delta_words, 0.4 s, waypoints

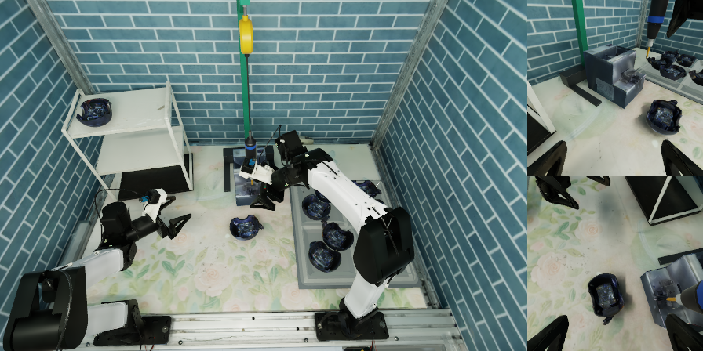R -17 677 475, -68 72 10, 12 -1 99, 91. L -255 736 455, 72 20 67, 69 -4 -73, 89. Camera 896, 1 78 62, 100 -1 0

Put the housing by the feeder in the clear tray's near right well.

R left 4 down 42 near 32 tipnear 3 ccw 5 tipright 16 open 1 L left 53 up 60 away 17 tipaway 2 ccw 14 open 1
